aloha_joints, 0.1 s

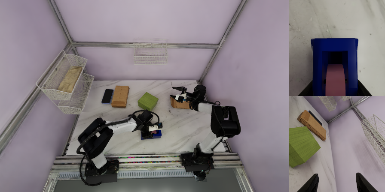R joints -7 98 49 35 -65 -71, 421 -202 206, 52 85 -11, 50 -19 85, 59. L joints -52 98 55 -24 19 35, 185 -22 53, -3 -50 -87, -100 2 2, 58. Camera -115 77 875, 61 -8 -79, -9 -100 3
[-0.903, 1.716, 0.966, -0.413, 0.325, 0.610, 0.63, -0.129, 1.709, 0.860, 0.606, -1.140, -1.248, 0.64]

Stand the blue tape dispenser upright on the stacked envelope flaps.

[-0.906, 1.645, 1.055, -0.610, 0.302, 0.598, 0.19, -0.129, 1.709, 0.860, 0.606, -1.140, -1.248, 0.65]
